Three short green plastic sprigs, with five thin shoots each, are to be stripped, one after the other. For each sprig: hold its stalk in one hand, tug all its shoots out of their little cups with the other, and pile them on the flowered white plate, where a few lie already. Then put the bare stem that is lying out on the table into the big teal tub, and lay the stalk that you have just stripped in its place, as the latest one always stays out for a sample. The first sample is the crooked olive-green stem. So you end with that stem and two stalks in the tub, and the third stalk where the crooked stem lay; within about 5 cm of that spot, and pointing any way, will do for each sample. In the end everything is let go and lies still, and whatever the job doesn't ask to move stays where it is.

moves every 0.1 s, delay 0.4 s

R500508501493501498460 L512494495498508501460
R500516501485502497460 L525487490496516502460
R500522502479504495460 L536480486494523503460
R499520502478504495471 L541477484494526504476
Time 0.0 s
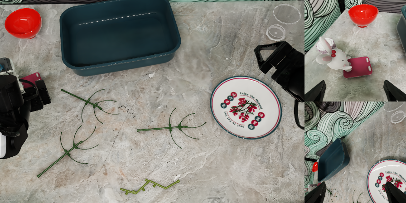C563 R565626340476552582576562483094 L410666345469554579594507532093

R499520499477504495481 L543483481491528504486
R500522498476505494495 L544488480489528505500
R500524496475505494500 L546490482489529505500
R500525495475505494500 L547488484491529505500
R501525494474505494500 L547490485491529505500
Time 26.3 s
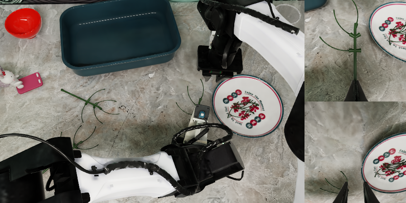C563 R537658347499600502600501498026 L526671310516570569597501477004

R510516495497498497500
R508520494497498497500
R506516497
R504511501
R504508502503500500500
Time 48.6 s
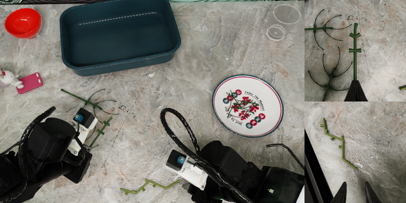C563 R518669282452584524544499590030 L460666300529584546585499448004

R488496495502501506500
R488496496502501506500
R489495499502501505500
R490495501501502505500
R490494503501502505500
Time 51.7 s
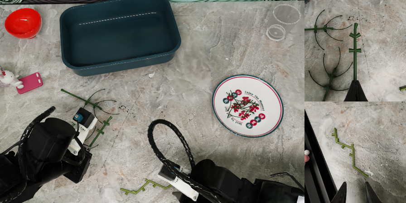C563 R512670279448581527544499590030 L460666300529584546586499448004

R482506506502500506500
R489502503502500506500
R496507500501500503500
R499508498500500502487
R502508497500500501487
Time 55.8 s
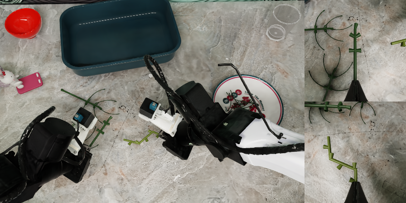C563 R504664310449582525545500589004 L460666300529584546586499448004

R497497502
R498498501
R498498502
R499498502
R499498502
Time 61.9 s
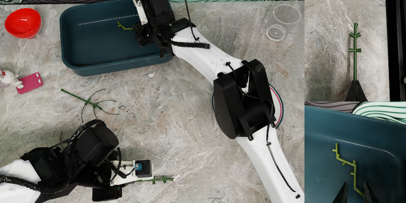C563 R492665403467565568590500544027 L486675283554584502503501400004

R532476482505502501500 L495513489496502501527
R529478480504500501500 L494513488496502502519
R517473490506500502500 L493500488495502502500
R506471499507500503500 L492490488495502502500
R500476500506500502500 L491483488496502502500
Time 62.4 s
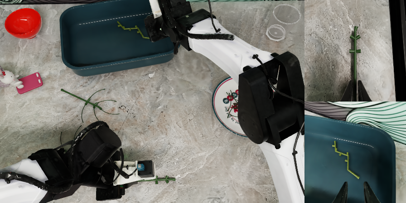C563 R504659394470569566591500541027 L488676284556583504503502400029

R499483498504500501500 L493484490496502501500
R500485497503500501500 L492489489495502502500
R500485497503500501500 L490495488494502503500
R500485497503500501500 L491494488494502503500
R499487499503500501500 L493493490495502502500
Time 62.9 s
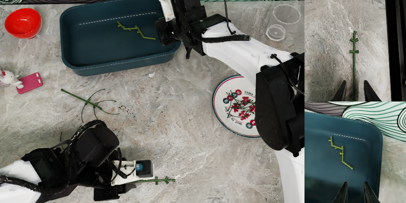C563 R509656392470567568591500541027 L487670284557582504503503400030

R500492500 L494493491496502501500
L494495492496502501500
R501505499 L494495492495501501500
R501505499 L495494493495501501500
R501504500 L495497493496501501500
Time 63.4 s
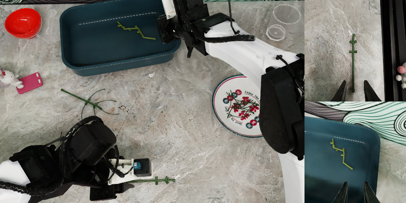C563 R509651392469564570591500541027 L486667283556583503503502400030

R501503500 L495500492496502501500
R501503500 L495502492496502501500
R500503500 L496502493496502501500
R500503500 L497502493496501501500
R500503500 L497502494496501500500
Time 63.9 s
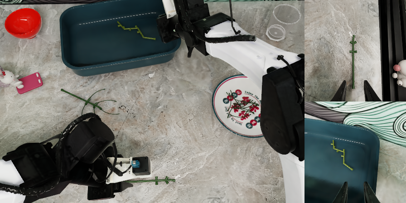C563 R509651392469564570591500541027 L486664283556583503503502400030

R501503500 L498501494497501500500
R500503500 L498501496
R500503500 L499501497
R500503500 L499501498
R500503500
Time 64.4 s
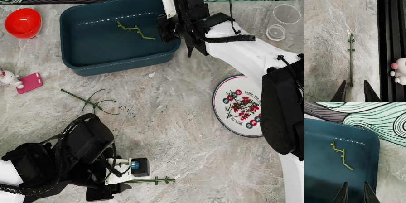C563 R509651392469564570591500541027 L485664281555583501502499400030

R500503500
R500502500
R511504491495503499500 L491502512500501501500
R522506481490507498500 L482503524
R523506479490507498500 L482503524500502501500
R528498476489509499500 L483502524500506501500
R531490477490510500500 L482502524500508501500
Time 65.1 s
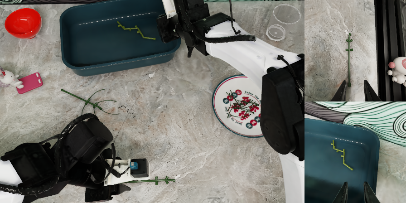C563 R509652392469564570591500541027 L484664281555583499501498400030

R535489474488512500500 L478502530499508501500
R527491480491509500500 L485502518499507501500
R527496477490509499500 L485503516499509500500
R528501474488510499500 L482503518498509500500
R533503468485511499500 L477504528498507501500
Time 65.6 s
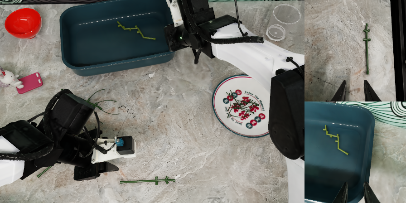C563 R518656383477575562594502533027 L475665296554584501504499400030

R527499476489509499500 L484504518498506501500
R528497476489510499500 L485504515498508500500
R528498473488510499500 L482504516497508500500
R533501468486511498500 L477505526496506500500
R527500473489509499500 L484505516496505500500
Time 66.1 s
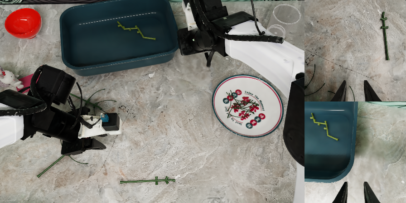C563 R527656375484583554597504523027 L467665308553585500500501400030

R528500473488510499500 L485505513496506500500
R528501471487510498500 L483505515495507500500
R533502466485511498500 L477505524495506500500
R526501472488509498500 L483506515495505500500
R527501470487509498500 L484506511495505500500
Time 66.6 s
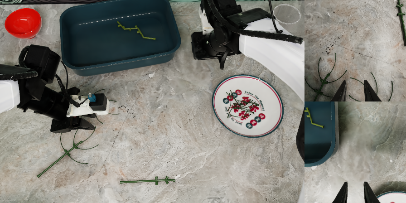C563 R536657368490589545599505513027 L460665319553585499494503400030

R528501468487509498500 L483506512494506500500
R532502464485511498500 L477507522494505500500
R526501470487509499500 L482508513493504500500
R525500470487509499500 L485508508493504500500
R522501469487508499500 L487508505492505500500
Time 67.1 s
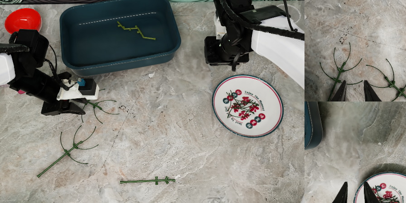C563 R547658359496595532600504501027 L451665334552585498490504401030

R523501468487508499500 L485508509492504501500
R522500470488508499500 L484509507492503501500
R517500473489506499500 L488509500492503501500
R514500475490506499500 L491509496491503501500
R512500476491505500500 L493510495491502501500
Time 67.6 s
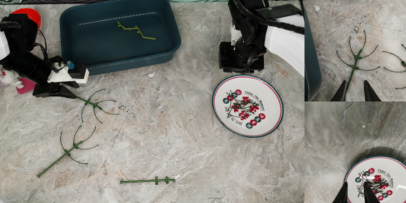C563 R555659353500598522600502492027 L445665344552585498487506401030

R512499477491505500500 L493510495491502501500
R512499478492504500500 L493511494492501501500
R511499479492504500500 L493510494492501501500
R509499479492504500500 L493510494492501502500
R509498480493504500500 L494510495492501502500
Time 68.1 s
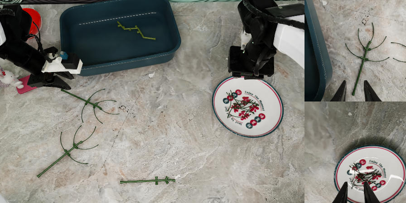C563 R560660348502599515599500486027 L442665348552585496484505401030

R507498482493503500500 L495511492492501501500
R505498483494503500500 L497511489491501501500
R503498485495502500500 L497511488491500501500
R502498486495502500500 L498510489491500501500
R502498486496502500500 L499510489492500501500
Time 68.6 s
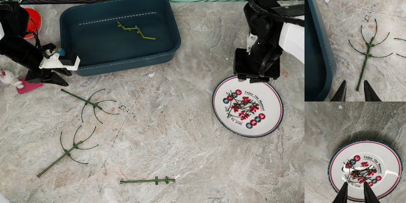C563 R563660346503599511599499483027 L440665351552586496483506402030

R502498486496502500500 L499510489492500501500
R502498488496502500500 L499509490493500501500
R501498492497501500500 L499506493495500501500
R501500496 L499503496
L500500498
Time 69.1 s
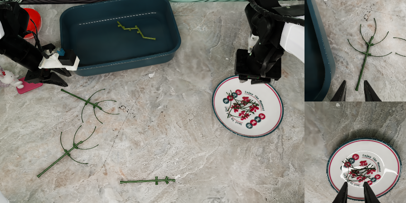C563 R563660344503600509598498482027 L440667349551586493483502401030

hold
hold
hold
hold
L497513501501499500500
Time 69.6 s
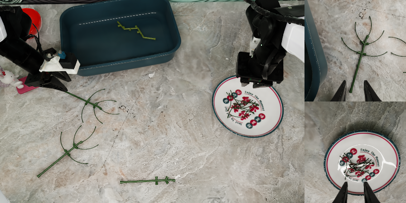C563 R564660342504600507598498481027 L439668348550586489483498402030

L494526501501497500500
L494534501
L494536502
L497528505
L499521505
L499515504
L499515502
L500512501500499500487
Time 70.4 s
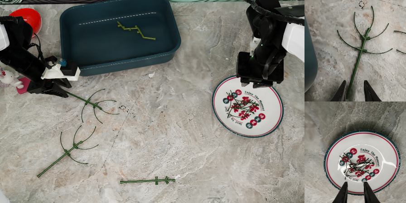C563 R564660342504600507598498481027 L438677347551586489485497401030

L500510500500499499487
L499507500500499500493
L500506499
L500506499
L499506499
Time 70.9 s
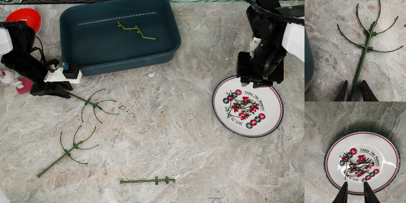C563 R564660342504600507598498481027 L438680348551586491485498401017

L499506499500499500490
L500506499500500500490
L499506497
L498506494497500502500
L498506495497500502500
L498506495497500502500
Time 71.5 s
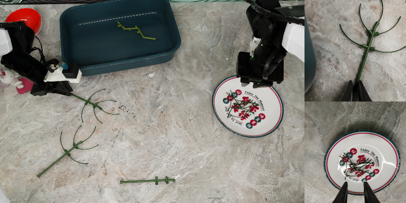C563 R564660342504600507598498481027 L438680349553585493486501401007

L498506495498501502493
L498506494498501502493
L498506494497501502500
L498505494497501502500
L498505494497501502500
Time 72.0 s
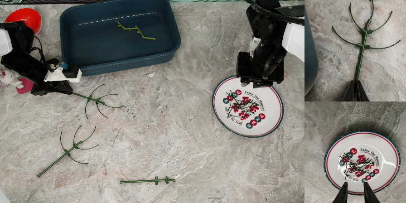C563 R564660342504600507598498481027 L438680350553585494486501401004

L500492488497501502497
L501478481497501502497
L502465475497501502497
L509455474499499502497
L517446479502496500497
L518450489505496498497
L531461494506491496497
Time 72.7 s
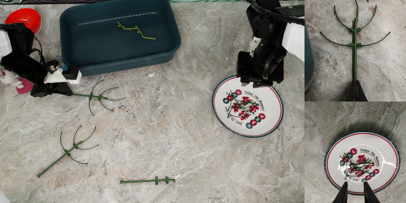C563 R564659342504600507598498481027 L438680345551585490486497401004

L540473495506485494497
L541479497506484493497
L545475506510481492497
L547473514513478491497
L544472513512480491497
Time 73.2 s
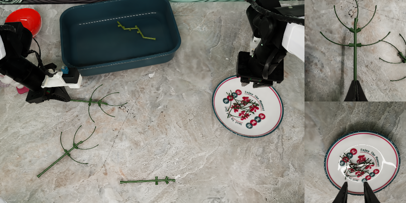C563 R564659342504600507598498481027 L443672335548587491494493400004

L547471515513480490497
L548472516513478490497
L543474516513480491497
L546472516513479491497
L546470519514476491497
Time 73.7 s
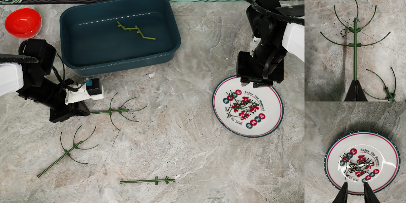C563 R564659342504600507598498481027 L457672328549587502516494401004

L543470518514478491497
L546468518514478490497
L547467519515476490497
L544467518514478490497
R495501497500507501500 L547466516515477488497
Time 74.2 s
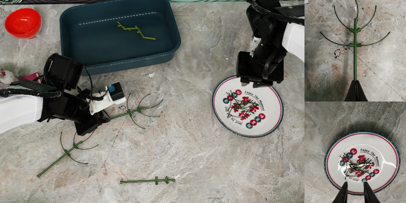C563 R564659342504600507598498481027 L472674322547587516538497408004

R491502493499514501500 L549465517515475487497
R489503492499516501500 L545465517514478488497
R487504489498518501500 L549467514513478487497
R484504486498520501500 L550470515513475487497
R486505485497519501500 L548469517512477487497
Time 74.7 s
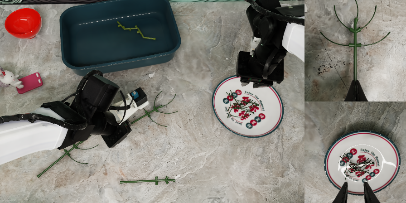C563 R564659342503600507597498476027 L485675320540586533559503420004

R487506484497521501500 L553466514513477486497
R487505484497522501500 L554466513513475485497
R488505484497520501500 L549468512512477486497
R487504483497521501500 L550472506511477487497
R487504481497522501500 L548475503510475487497
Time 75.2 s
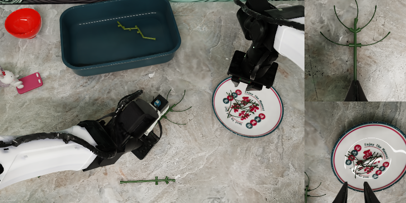C563 R558660340503600506590500456027 L499676315532583546576507435004

R488504482497520501500 L544476503509478488497
R488503482497520501500 L541478500508479489497
R489501483498520501500 L535478501508480490497
R489501483498519501500 L534478501507481490497
R492500485498514500500 L526479501506486492497
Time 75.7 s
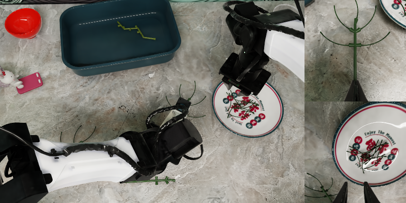C563 R553662337502600503575500434027 L517676313522577560591507458004

R491500485498516500500 L517478502505490493497
R490500484498517500500 L510478505505494494497
R490501483498518500500 L510478506505496494497
R493501484498513500500 L513478505505498494497
R495500485498513500500 L514478505504499494497
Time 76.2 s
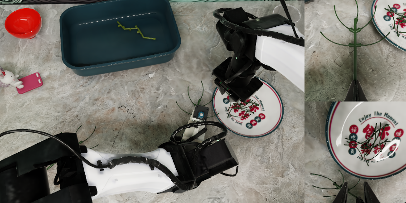C563 R550663335501600501562500421027 L524676311514574566596505474004

R495500486499512500500 L513480504504500494497
R493500486499513500500 L509486502503501496497
R492500485498513501500 L505491500502501497497
R493500487499512501500 L505491501
R496500489499508500500 L504492501
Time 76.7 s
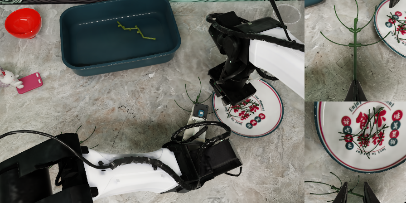C563 R546663332501600499546499411027 L526673312513571569597503478004

R498499490499505500500 L503493501
R499499491 L502493501
R499499492 L502494500
R500499492 L501495500
R500499492 L500498500
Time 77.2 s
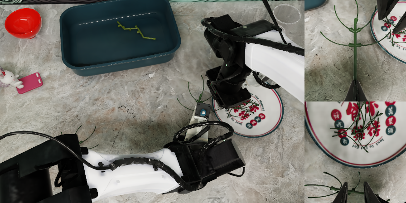C563 R544664330500600499536499407027 L527672312514571569597502478004

R500499493
R500499495
R500500497
hold
hold
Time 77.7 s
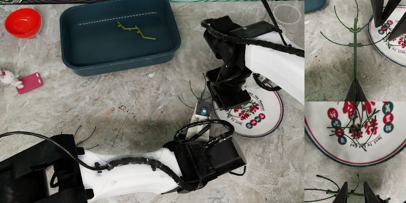C563 R544663329499600498535499406027 L527671313516570570597501477004

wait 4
R500509499
R500517498
R500520499500501499500
R498518503
R497512506502501500490
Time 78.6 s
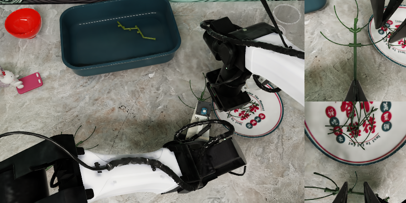C563 R544664328500600498535498406027 L527671313516570570597501477004

R498510506502501500490
R500509505501500499478
R500508504500500499483
R504507502
R508507502
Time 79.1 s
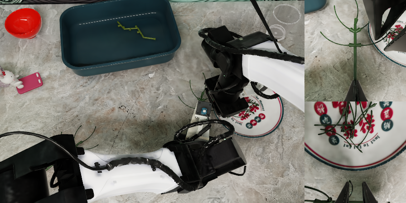C563 R543668327500600498535498406011 L527671313516570570597501477004

R513507501
R516505500
R520502501
R522499501
R530500506503499500499
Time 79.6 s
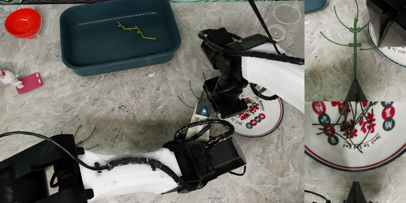C563 R544670326500600497535497406002 L527671313516570570597501477004

R538503510503499500499
R534504512
R533507512502497499499
R531509512502496499499
R527510510502496499499
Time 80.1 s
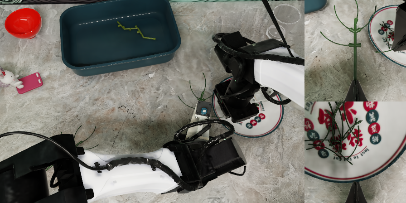C563 R555671325500600496532496405002 L527671313516570570597501477004

R524512508501497499499
R514511506501497499499
R507510505501497499499
R505510505500497499515
R504509504500498499515
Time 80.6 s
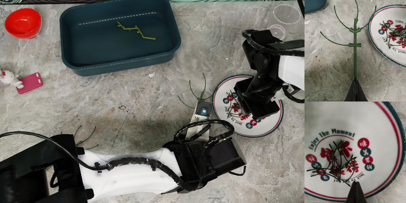C563 R565673327500600498532498405002 L527671313516570570597501477004

R497493508500490499511
R490477512499482499500
R481465519499476499510
R474461523499472499510
R469476519497472498506
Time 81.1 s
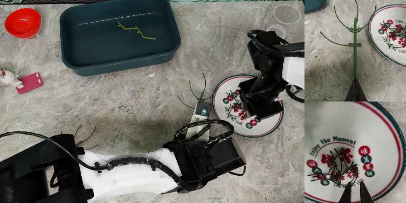C563 R565673328500600499537499407016 L527671312516570570597501477004

R469490515494473497500
R476500510493478497500
R476501514495479498500
R477499515496480498500
R479499516497483498500
